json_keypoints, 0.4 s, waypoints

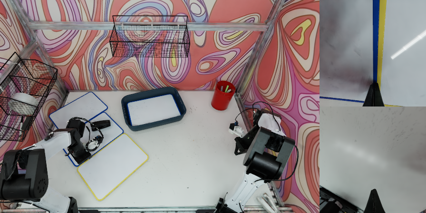R 263 -420 71, -10 29 -95, 29 -90 -31, 0. L 256 320 22, 6 7 -100, -72 -69 -9, 0. Camera -140 -53 883, 65 0 -76, 0 -100 0
{"right": {"points": [275.2, -455.3, 184.9, 260.1, -411.1, 73.9, 265.9, -429.2, 67.7]}, "left": {"points": [248.9, 311.1, 141.6, 248.8, 312.7, 21.2, 263.2, 326.4, 23.0]}}

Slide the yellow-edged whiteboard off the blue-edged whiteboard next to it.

{"right": {"points": [275.3, -455.3, 184.7, 260.0, -411.3, 73.7, 265.8, -429.4, 67.5]}, "left": {"points": [246.7, 309.0, 135.5, 248.5, 310.6, 15.1, 262.7, 324.5, 17.2]}}
